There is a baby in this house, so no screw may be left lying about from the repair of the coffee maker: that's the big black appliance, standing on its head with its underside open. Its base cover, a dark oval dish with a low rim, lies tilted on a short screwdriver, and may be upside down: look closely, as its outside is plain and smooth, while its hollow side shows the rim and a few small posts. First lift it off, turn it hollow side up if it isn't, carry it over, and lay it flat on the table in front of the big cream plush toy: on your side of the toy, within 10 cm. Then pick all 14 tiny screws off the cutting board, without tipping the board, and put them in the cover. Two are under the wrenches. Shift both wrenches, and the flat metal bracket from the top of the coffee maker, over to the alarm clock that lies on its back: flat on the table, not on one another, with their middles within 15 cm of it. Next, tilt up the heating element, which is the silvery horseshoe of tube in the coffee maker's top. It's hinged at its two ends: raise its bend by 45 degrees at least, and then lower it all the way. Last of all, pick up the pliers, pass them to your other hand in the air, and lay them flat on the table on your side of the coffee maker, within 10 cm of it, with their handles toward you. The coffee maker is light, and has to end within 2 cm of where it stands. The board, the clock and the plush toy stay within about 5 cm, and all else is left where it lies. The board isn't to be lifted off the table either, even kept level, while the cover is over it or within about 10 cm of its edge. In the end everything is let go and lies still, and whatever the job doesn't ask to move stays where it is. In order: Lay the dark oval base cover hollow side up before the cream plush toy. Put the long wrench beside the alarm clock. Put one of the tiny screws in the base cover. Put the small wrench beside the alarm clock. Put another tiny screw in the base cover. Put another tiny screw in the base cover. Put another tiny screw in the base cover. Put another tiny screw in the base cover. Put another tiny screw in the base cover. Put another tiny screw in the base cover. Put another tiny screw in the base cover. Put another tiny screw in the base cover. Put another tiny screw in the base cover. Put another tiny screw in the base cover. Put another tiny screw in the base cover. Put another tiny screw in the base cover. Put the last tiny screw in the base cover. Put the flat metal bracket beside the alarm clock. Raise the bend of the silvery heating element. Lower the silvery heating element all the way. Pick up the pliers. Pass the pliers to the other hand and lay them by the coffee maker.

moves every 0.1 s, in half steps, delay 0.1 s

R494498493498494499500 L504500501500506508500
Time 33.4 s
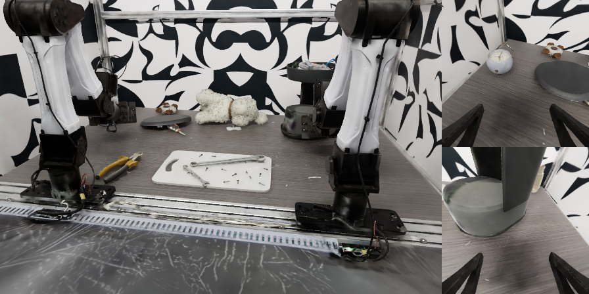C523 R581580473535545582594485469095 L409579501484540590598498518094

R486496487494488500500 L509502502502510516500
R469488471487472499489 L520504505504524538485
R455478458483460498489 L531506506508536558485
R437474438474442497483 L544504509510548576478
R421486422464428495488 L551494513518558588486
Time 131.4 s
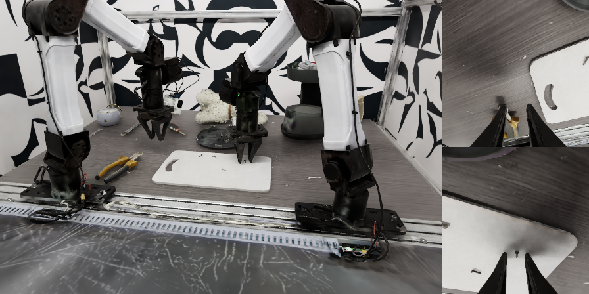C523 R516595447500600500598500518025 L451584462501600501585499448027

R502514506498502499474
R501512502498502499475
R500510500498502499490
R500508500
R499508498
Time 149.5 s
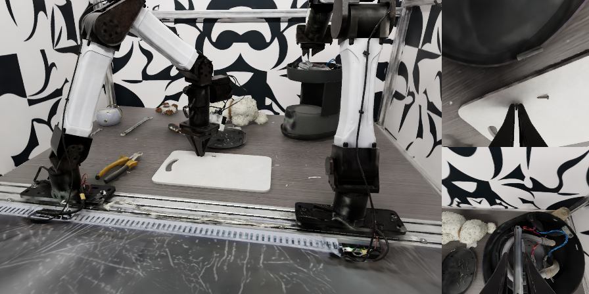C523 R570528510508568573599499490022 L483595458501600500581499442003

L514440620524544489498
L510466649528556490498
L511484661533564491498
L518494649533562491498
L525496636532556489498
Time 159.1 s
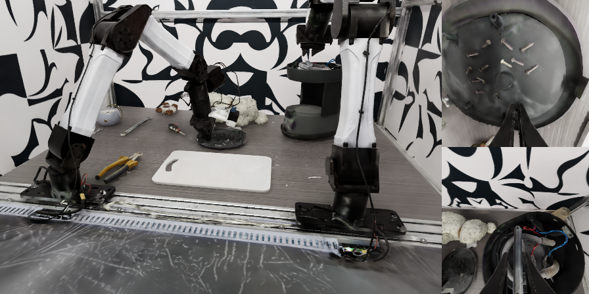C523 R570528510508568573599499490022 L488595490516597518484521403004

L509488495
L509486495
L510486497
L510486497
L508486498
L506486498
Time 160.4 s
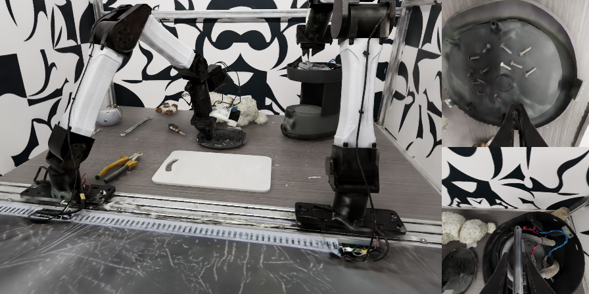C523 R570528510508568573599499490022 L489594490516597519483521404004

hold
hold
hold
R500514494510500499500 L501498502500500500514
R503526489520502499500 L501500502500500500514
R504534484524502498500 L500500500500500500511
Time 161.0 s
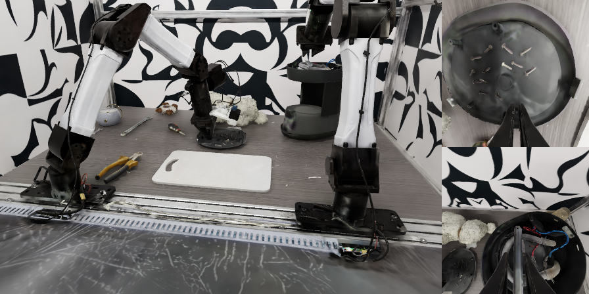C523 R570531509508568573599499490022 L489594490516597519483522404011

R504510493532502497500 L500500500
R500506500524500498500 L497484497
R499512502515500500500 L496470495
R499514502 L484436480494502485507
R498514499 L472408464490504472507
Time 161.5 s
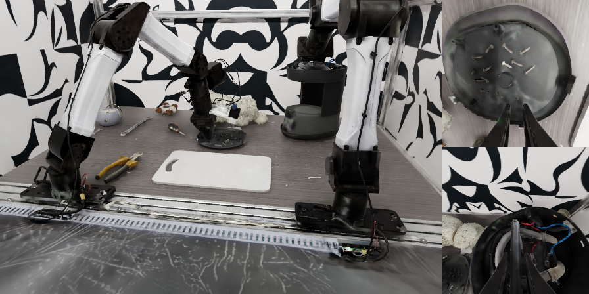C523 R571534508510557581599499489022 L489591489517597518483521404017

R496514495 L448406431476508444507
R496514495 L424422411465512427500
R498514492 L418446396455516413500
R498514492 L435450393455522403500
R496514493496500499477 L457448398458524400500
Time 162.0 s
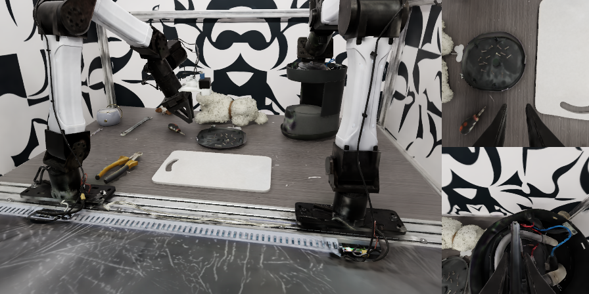C523 R571534508510555583599500488022 L474574476551586505488513402025

R498514492494500500477 L467440401464526400500
R498512492494500500486 L480446420471522419505
R500510494494500500486 L488456433478518435505
R498510494494500500486 L499470451484514457500
R498510494 L502484462486510473500
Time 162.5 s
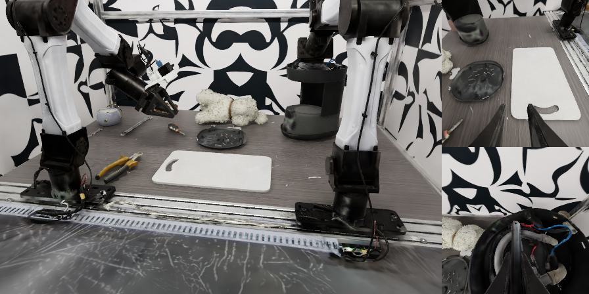C523 R571534508510555583599500488014 L466565464584553487482504402029

R500494492 L501492475489506484500
R500480492 L499500482489502489500
R494446487496498501490 L498504486488500493500
R489416482500494500490 L499506488488500493500
R456416462504478501490 L497508490489498497500
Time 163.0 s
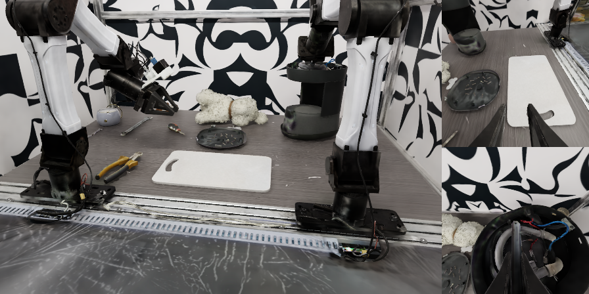C523 R571533506510560579599499488014 L466563461587546483479504402029

R427422445513464501490 L498510492491500498500
R393438428515446500490 L499508496494500500500
R374452418516436500490 L499506498
R363472424518430499490
R361490426519426501490
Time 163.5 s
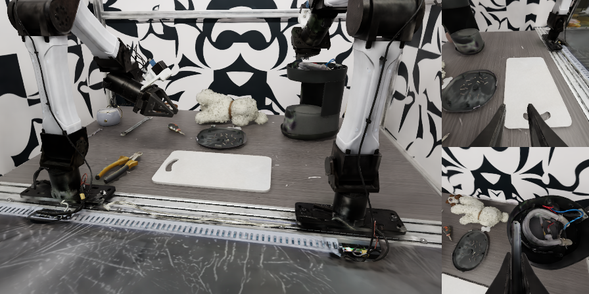C523 R559528493494563577600501507014 L466564460588544481479501402029

R355512434519422501490
R354522443521420502490
R352532453526420505490
R350538460529420507490
R351538464532420510490
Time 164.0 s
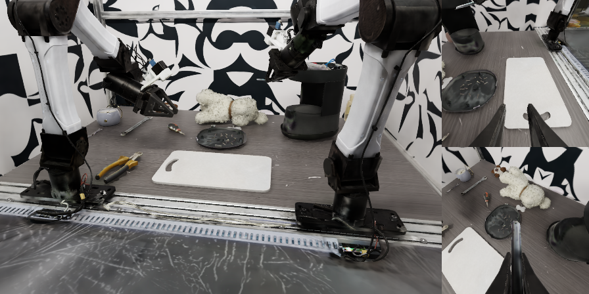C523 R532544472458568560585506552014 L466564460588544481479501402029

R348536467534420511490
R348542469533420514490
R346552470531420514490
R355548471529424515490
R364540473529428517490
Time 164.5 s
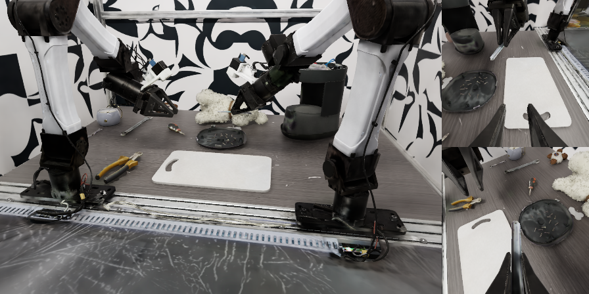C523 R506564460433566534552509585014 L466564460588544481479501402029

R390516485530442519490
R413502493528454519490
R443482505526470518490
R460470513523480516490
R469466517523486515490
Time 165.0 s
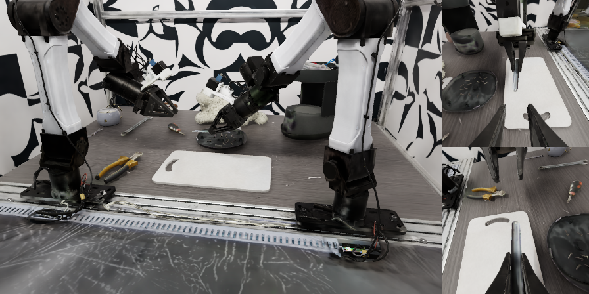C523 R492574454425564516527507596014 L466564460588544481479501402029

R472466518521490515490
R472468518518490514490
R473470516518490514490
R477474515516492512490
R481476514513494509490
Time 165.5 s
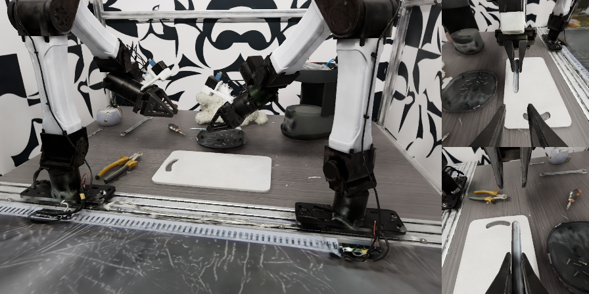C523 R490572454422561516523504597014 L466564460588544481479501402029

R487480512510498508490
R492486510505500505490
R496492507
R499496504
hold
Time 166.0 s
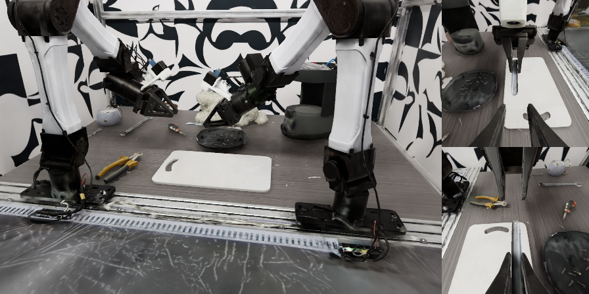C523 R488569456419556517521500598014 L466564460588544481479500402029

hold
R502504499
R502504499
R502504499
R502504499
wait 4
L518506499
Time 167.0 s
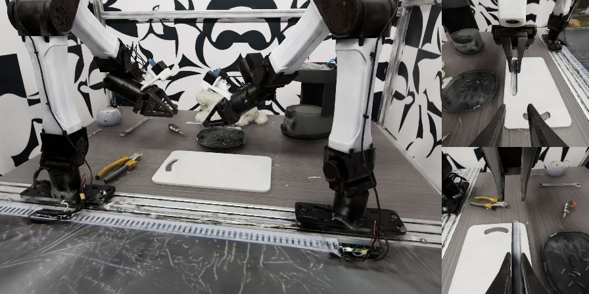C523 R488569456419556517521500598014 L466564460588544481479500402029

L538512496
L559518494
L571516495
L563510503
L553504512505496496500
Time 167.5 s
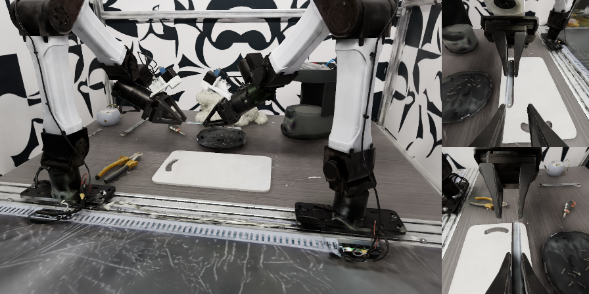C523 R488569456419556517521500598014 L472568457587544479477498403030

L533502516505496496500
R499494502 L522504513505496496500
R499494502 L513504509
R499494502 L510504506
R501494502 L510500506
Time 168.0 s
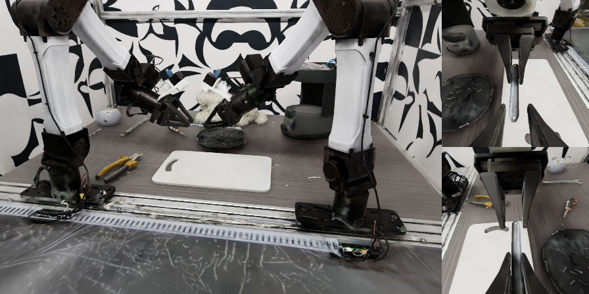C523 R488570456420557517522501598014 L477570458588544481479499402030

R500494500 L509498504
R500496500 L509500502500502500471
R500496500 L509500502500502500471
R501496502 L508498500500502500488
R501496502 L508498500500500500488
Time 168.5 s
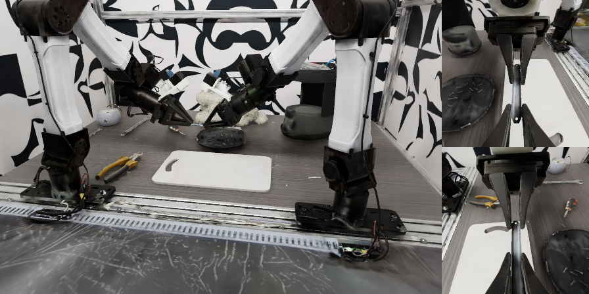C523 R488570455420557517521501598014 L478570458588544482480500402013

R501494502 L506498500500500500488
R499494502 L506498500
R498494501 L504498499
R498494501 L504498499
R498494501 L504496499
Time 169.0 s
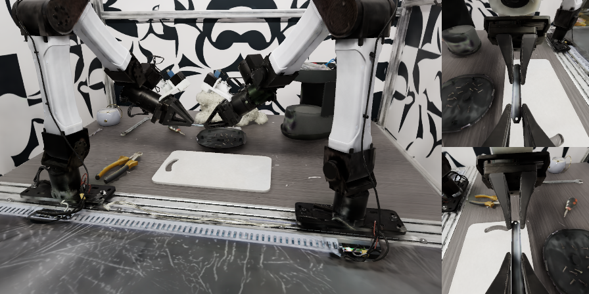C523 R488570456420558517521501598014 L478571458588544482480500402013

R496494501 L504496499
R496494501 L502496499
R496494501 L502496499
R496494501 L502496499
R496494501 L502496499
R496494501 L502496499
R497494503 L502496499
R496494501 L502496499
R496492501 L502496499
R497492503502500501518 L502496499
R499492502502500501518 L502496499
R501492502502500501516 L502496499
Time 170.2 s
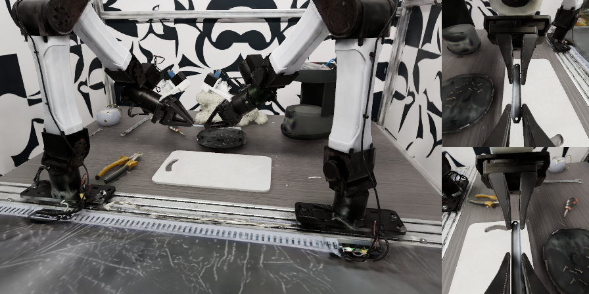C523 R488570456420557517521501598023 L479571458588544481479499402013

R505496496 L496496507
R518490491 L494496508
R532480487 L495496505
R566458490495510495500 L495496505
R596442496490520494500 L495496505
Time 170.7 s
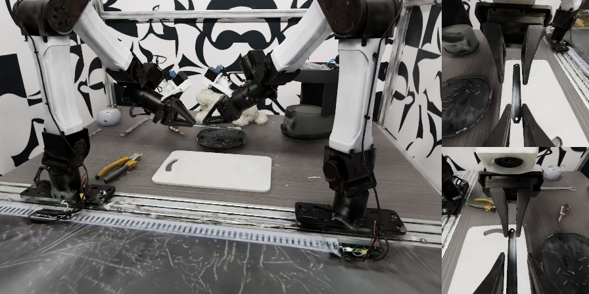C523 R489566456419555520522497597031 L479571457588544480479499402013

R624430522485546492500 L481496507
R635428540480566489500 L467498509
R640432555473582487500 L430500517500492500490
R646438564469592486500 L401506523498486499490
R653444566467598486505 L373516537494458500490
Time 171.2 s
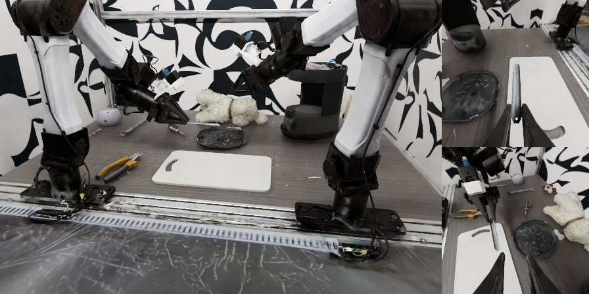C523 R511545466430554547553496585031 L472570463589545487484502401013

R657448565465602487505 L363520546494436500490
R660454568468602488500 L362526550493418498490
R663460573468602490500 L364522564496408499490
R662490590467598493500 L364522585498400501490
R659514602465592493500 L357524597499396502490
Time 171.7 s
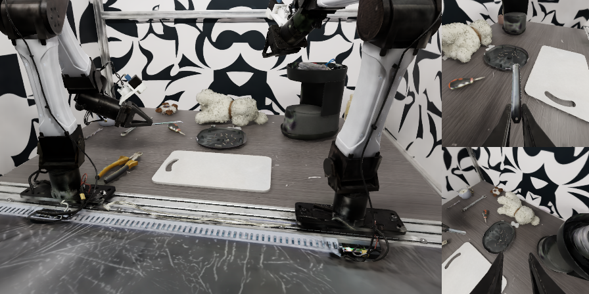C523 R537524483467558575591499541036 L443575473585545528532498405013

R645536612469580494500 L352524603501392502490
R636544618474570495500 L345520607503388503490
R615552603478556496500 L344518605503388503490
R600556591481546497500 L341518602503388503490
R571556553482530497500 L358530589505406503490
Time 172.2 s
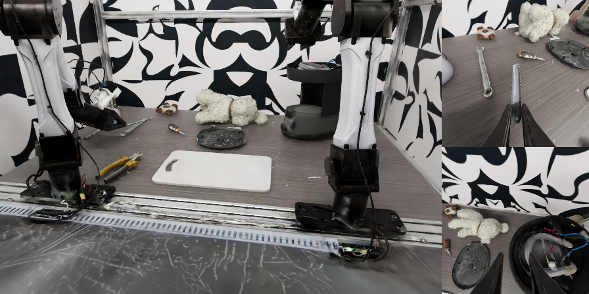C523 R559524509499564577600502499036 L416582489550548572583497444013

R550552530484520496500 L377544573507422504490
R533544506486512495500 L410548552509448504490
R527532499488508495500 L436538540514466505490
R524530498488508495500 L457514533518480505490
R524530498488508495500 L469510523514486506490
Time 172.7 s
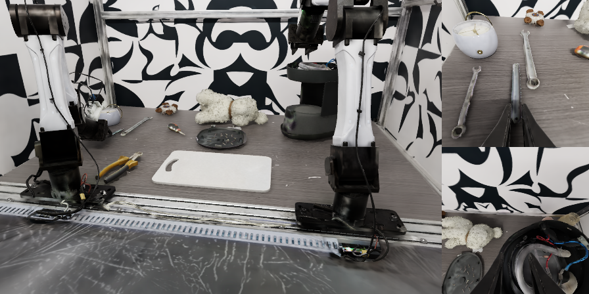C523 R564527515505566575600502492036 L401595499524550583597496475013

R524530498488508495500 L477506513510488506490
R524530498489506497500 L481506507505488505490
R520528497489506497500 L482504503503490503490
R515524496491504498500 L484504502501490502490
R505514496493502498500 L485504500501490502490
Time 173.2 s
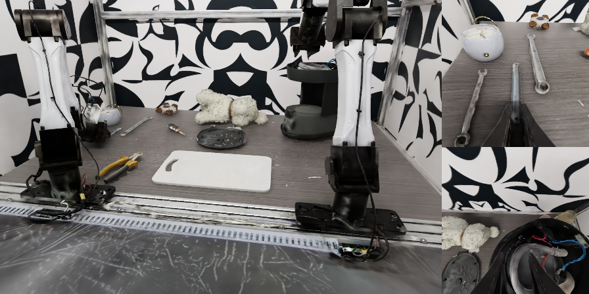C523 R566529515507567574599501489036 L399596501521547586597499477013

R499504496 L487504499501490502490
L487504499501492502490
L487504499501492502490
R496498501 L491504498499494502490
L493504498
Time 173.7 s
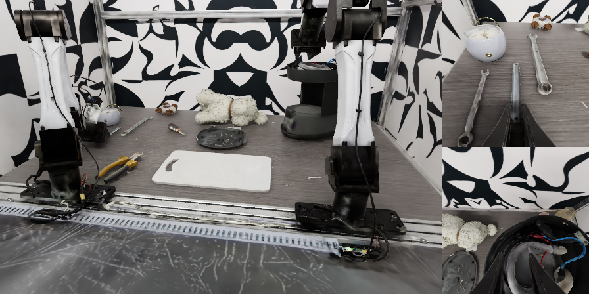C523 R567531515509570571599499488036 L398596501519546587598499479013

R498498501 L497504497
L499504496
L501504496
L501504496
L503504495
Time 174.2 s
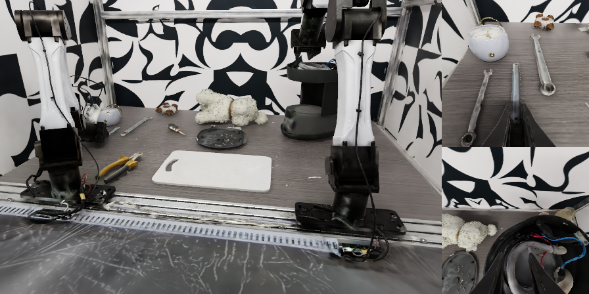C523 R567531515509570571599499488036 L397596502517546587598500481013

L503504495
L503504495
L501504498
L501504498
L501504498
L501502498498500499514
L501498498498500499513
L501496498498500499511
L499492498
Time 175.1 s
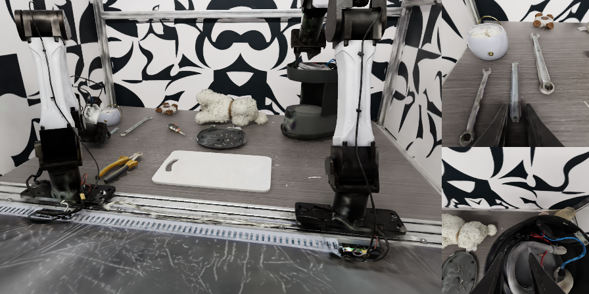C523 R567531515509570571599499488036 L398596501517547587598499481025

R498508499500496500500 L499478496496500501500
R496520499502494499500 L500466494494500502500
R495530497502492499500 L507434479483500505500
R495536495500490500500 L514412467474502509500
R496520495504492501500 L545420436450508516505
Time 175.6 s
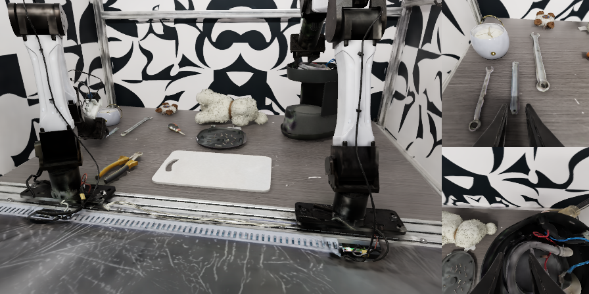C523 R567536515508571570599499490036 L397590498515552584599498483025

R499502496508494500500 L572450408429512520506
R503494495508496500500 L601500371402514521509
R502488493508498500500 L604532341387512525506
R502488491 L597536326381510528508
R502488491 L590522322387506533505
